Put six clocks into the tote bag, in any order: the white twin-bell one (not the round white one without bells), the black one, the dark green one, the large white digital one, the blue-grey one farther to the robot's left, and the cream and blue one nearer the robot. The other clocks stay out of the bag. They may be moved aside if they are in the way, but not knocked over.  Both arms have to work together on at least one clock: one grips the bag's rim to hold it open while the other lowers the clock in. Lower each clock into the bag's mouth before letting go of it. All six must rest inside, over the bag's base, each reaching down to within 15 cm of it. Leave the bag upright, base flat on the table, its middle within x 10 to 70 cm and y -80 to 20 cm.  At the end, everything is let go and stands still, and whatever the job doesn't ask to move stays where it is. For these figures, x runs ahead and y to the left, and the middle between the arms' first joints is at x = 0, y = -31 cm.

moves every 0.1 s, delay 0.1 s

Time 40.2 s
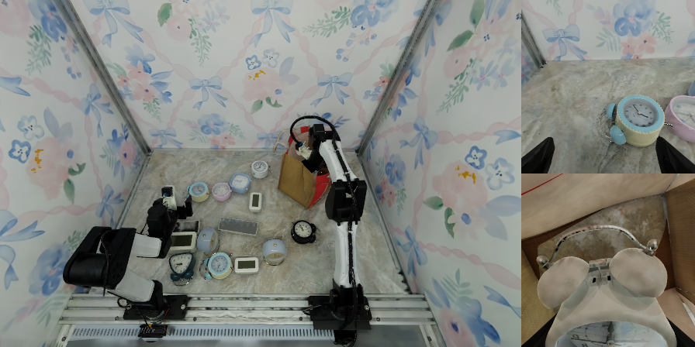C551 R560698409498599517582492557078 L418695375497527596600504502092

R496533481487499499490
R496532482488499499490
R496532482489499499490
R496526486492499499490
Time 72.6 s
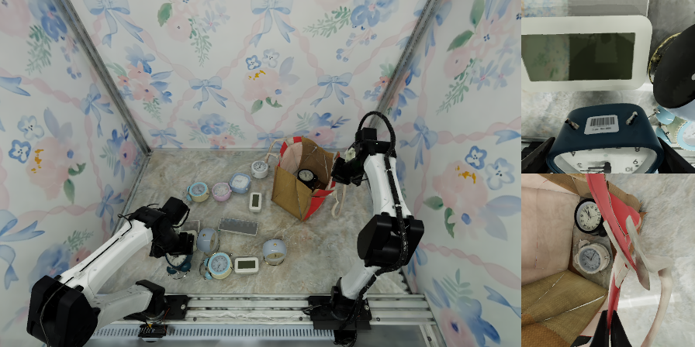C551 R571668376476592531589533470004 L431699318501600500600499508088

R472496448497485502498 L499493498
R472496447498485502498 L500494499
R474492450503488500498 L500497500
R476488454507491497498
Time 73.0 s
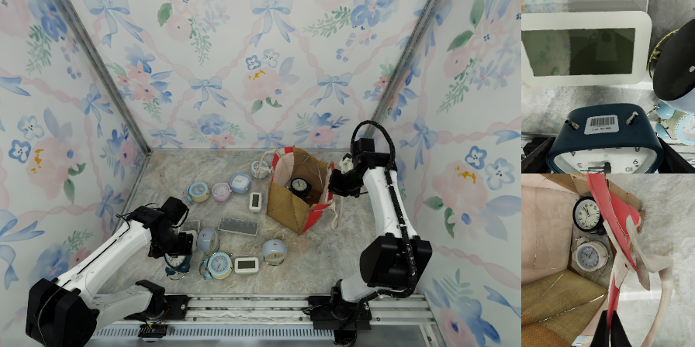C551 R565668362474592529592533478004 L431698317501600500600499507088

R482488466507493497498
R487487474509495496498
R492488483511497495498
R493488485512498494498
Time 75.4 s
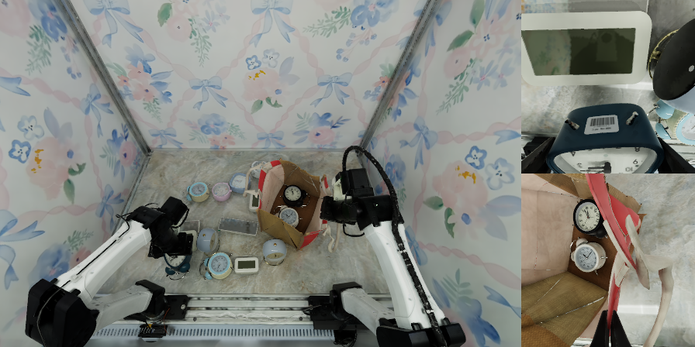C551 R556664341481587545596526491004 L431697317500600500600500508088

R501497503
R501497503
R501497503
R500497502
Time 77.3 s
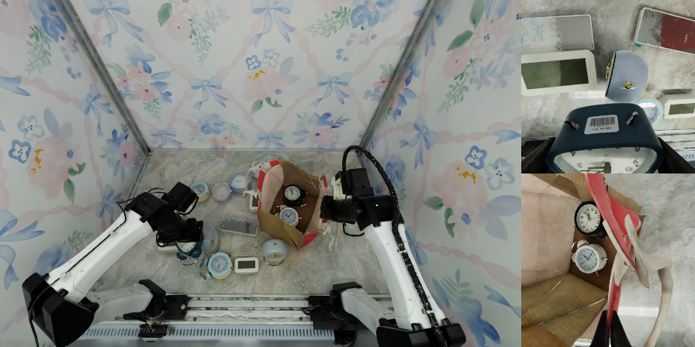C551 R556663342480587546596526492004 L446679326510599513600490501088

L550457514505498488490
L551457516505498488490
L552456516506499488490
L552456518506499487490
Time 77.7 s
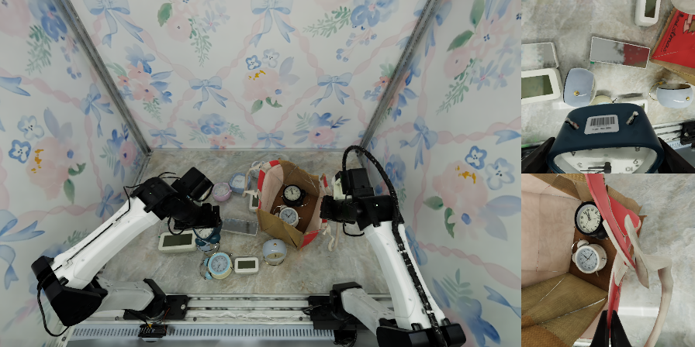C551 R556663342480587546596526492004 L462664332521595521598479498088

L551456519507499487490
L551456519507499487490
L552456520507500488490
L547464519507499489490
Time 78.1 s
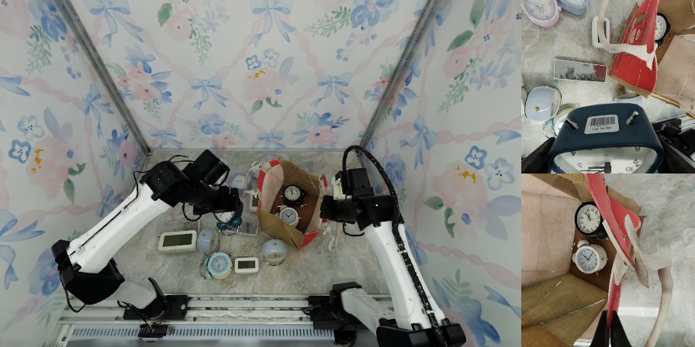C551 R556663342480587546596527492004 L480648338534589529594466494088

L541473518506499490490
L537482517505498491490
L539483519505498490490
L543485521505498489490
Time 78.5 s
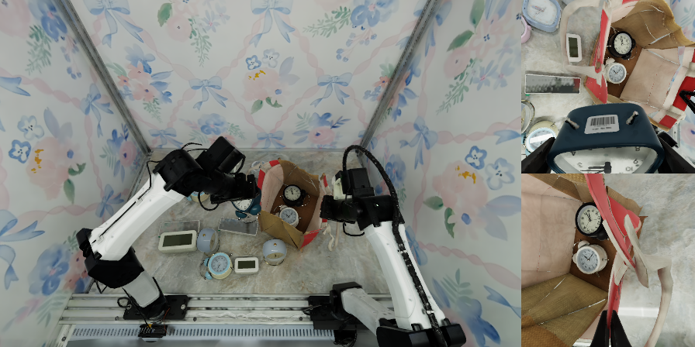C551 R556663342480586546596527492004 L493640343542584534590458492088

L546486522506498488490
L548489523506497486490
L549490524506497485490
L550491525506497484490
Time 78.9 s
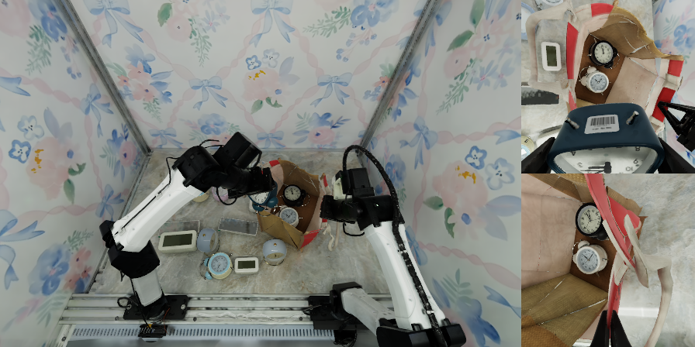C551 R556663342480586546596527492004 L505638348548580536587452492088

L551490526506497483490
L552491526506497483490
L552491525506497483490
L547499523504497487490
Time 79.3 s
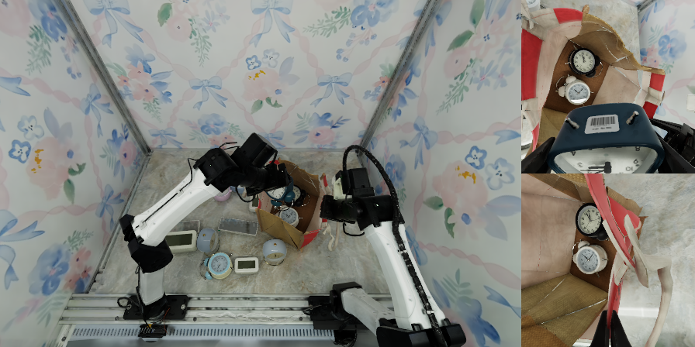C551 R556663342480586546596527492004 L518640353554574539582444493088

L540508520502497491490
L526519515499498498490
L516528510497498503490
L509533507496499505490
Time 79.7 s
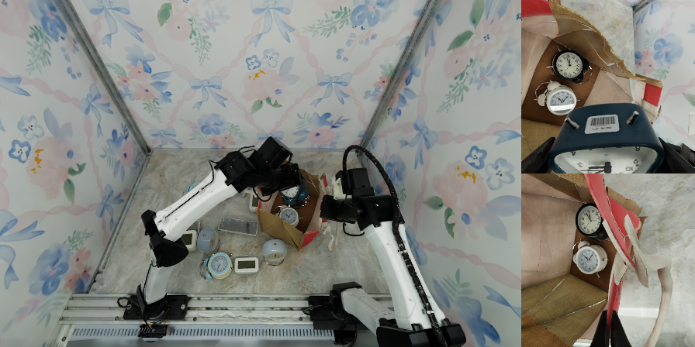C551 R556663342480586546596527492004 L527647358555574539581441496088

L505537504495499507490
L504541503494500509490
L503548503493500511490
L503553503492500512490
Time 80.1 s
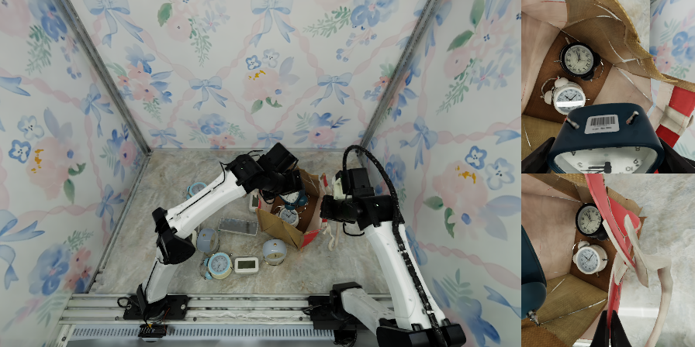C551 R556663342480586546596527492004 L528658358549580534586448500088

L502550502493500511490
L501544502494500509490
L501541502494500508490
L501542502495500508490
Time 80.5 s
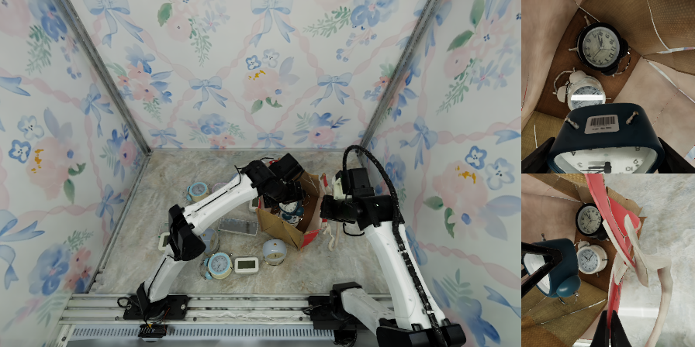C551 R556663342480586546596527492004 L528673358538589527592460504088

L501542502495500508490
L500538502495500507490
L500526501497500505490
L500521502497500504490
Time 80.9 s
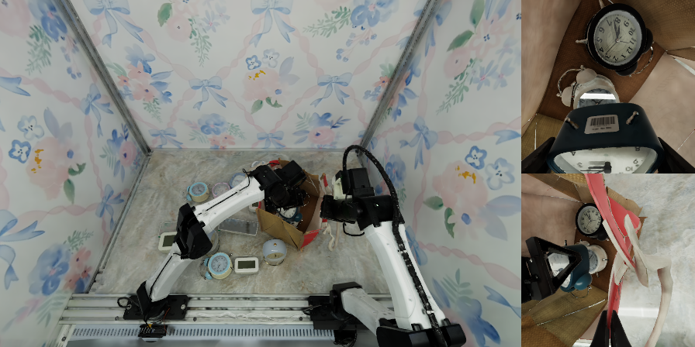C551 R556663342480586546596526492004 L528684358531593522594467506088

L500518502498500503490
L500517502498500502490
L500517502498500502490
L500517502
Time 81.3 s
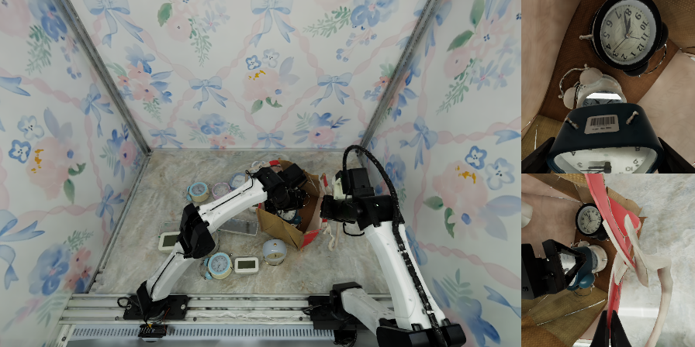C551 R556663342480586546596526492004 L528688358528594520595470506088

L500519502498500503490
L500521502498500503490
L500522502498499503490
L499518503498499503490
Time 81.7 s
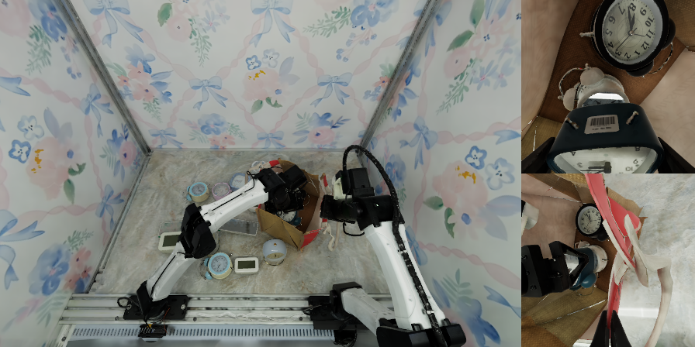C551 R556663342480586546596526492004 L528690358527594519596471506088

L499514503
L498513502
L498510502
L497508502
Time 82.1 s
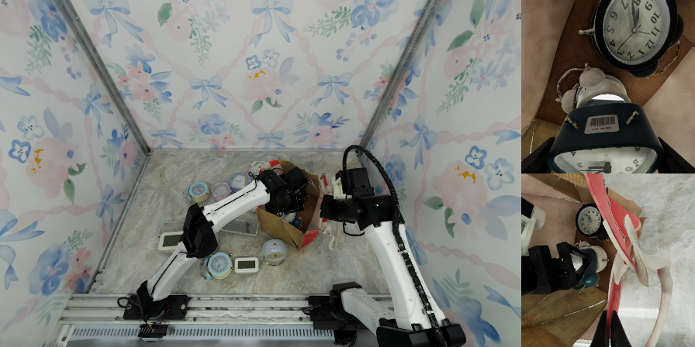C551 R556663342480586546596526492004 L529692358526595518596472506088

L497508502
L498508502
L498508501
L499507500
L498504500
L498503501
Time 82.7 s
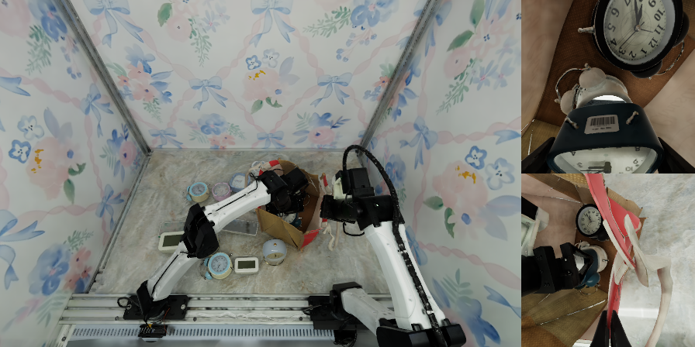C551 R556663342480586547596526492004 L529694358526595518596473507088

L498502501
L498502501
L498502501
L498502501
L498501501
L498502501
L498501501
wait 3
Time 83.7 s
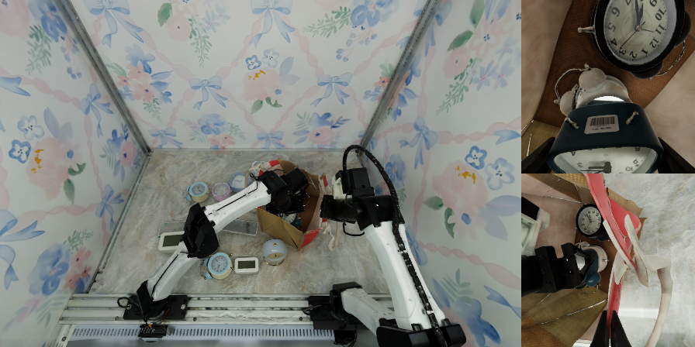C551 R556663342480586547596526492004 L529694358526595518596473507088

L499500501500500500514
L499500501500500500506
L499500501500500500505
L497500500
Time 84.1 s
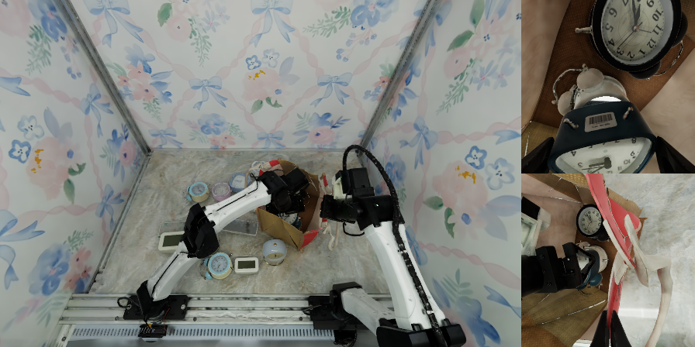C551 R556662342480586547596527492004 L530694358526595518596472506091

L497500500
L497500500
L497485500502500498500
L498469500504500495500
L498446500507500490500
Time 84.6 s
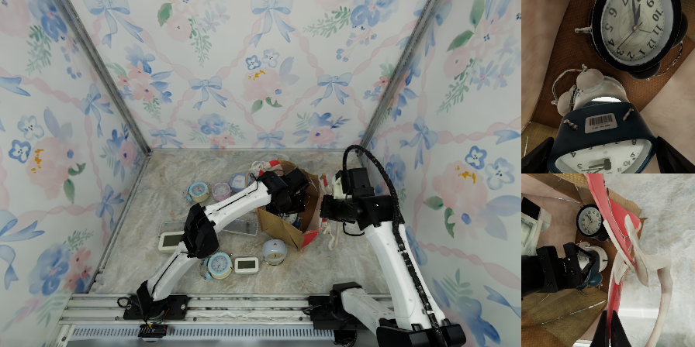C551 R556662342480586547596527492004 L530694358526595518596472506091

L499423501510500485500
L500426502510500486500
L502417503513500482500
R500499503 L506416500514501481500
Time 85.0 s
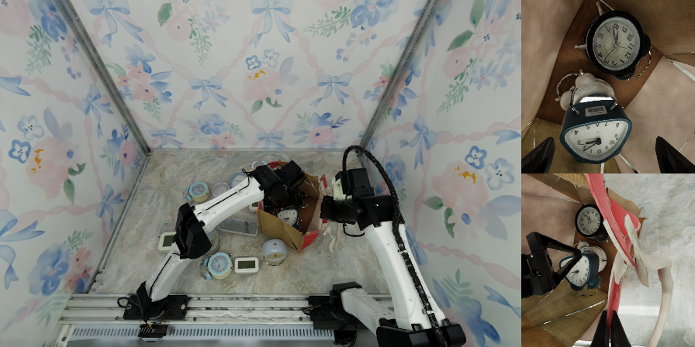C551 R556663341480587545596526492004 L528682359533592523594465506091

R499498504 L510410497516502478500
R499498504 L513426496513502481500
R499498504 L513419496515503478500
R499498504 L514414496516503476500
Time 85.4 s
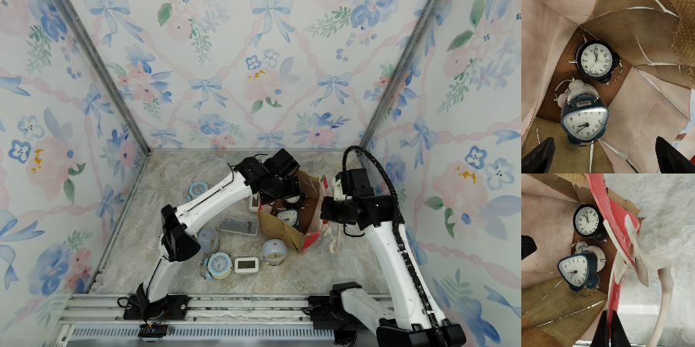C551 R556663341481588544596526491004 L526665360542585532589455504091

R499498504 L515427496514503479500
R499498504 L513417495516503477500
R499498504 L500429492511500481500
R499498504 L487435489506497485500
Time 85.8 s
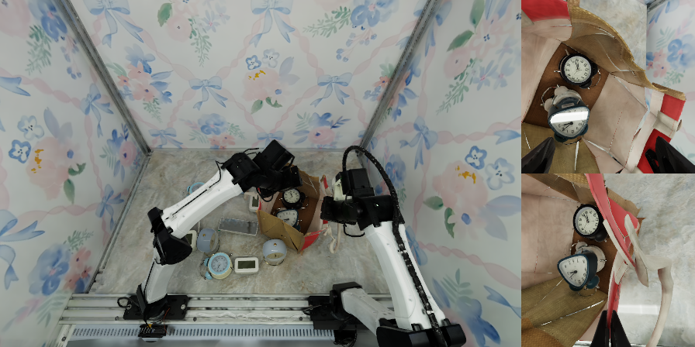C551 R556663341481587544596526491004 L526652360552576539583444499091

R500498504 L473446486501493489495
R500498504 L466458484497491493495
R500498503 L463473483494490495500
R500498503 L462485481492490497500
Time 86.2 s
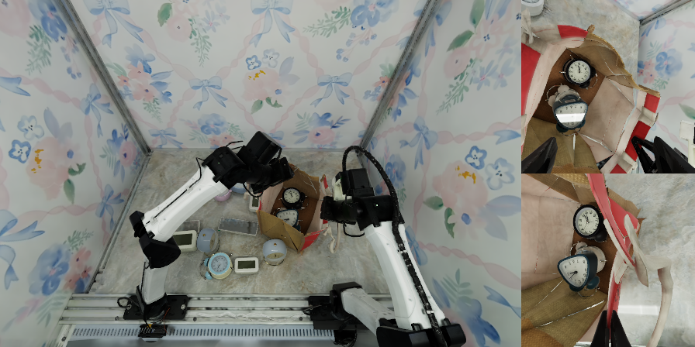C551 R556663341481587545596526491004 L517642359552574543580440507087

R500498502 L464495481492488498500
R500498502 L466497483493487497500
L469499484494487496500
L471500487495486495500
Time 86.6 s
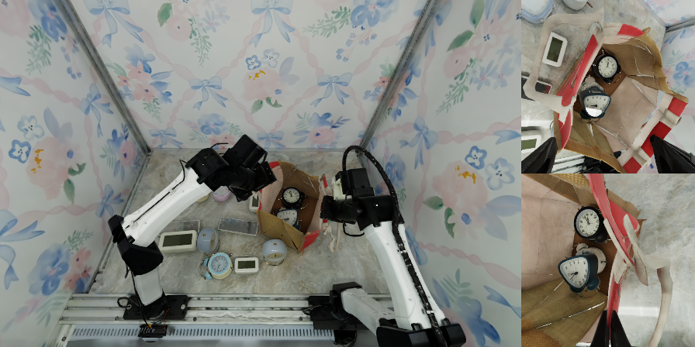C551 R556663342480587546596526492004 L503646354542582540580446525087

L473502489495485494500
L475503489496485494500
L477504491497484494500
L479503492497484493500
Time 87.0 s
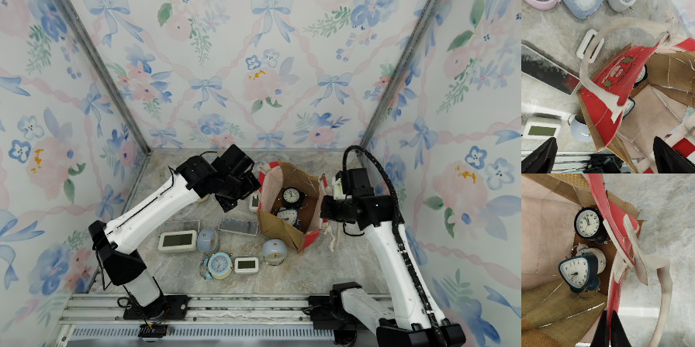C551 R556663342480587546596526492004 L491654350532587537577453544087

L479504493497484493500
L479505494497484494500
L479506494497484494500
L479507493497484494500
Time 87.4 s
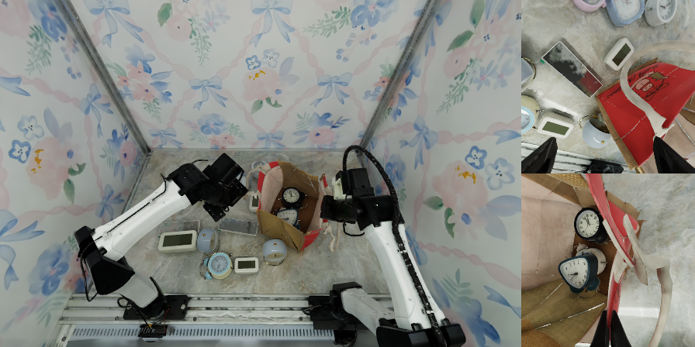C551 R556663342480587546596526492004 L480662347523591534568460561087

L478509493497483495500
L479509493496483495500
L479509494496483495500
L479511494496483496500
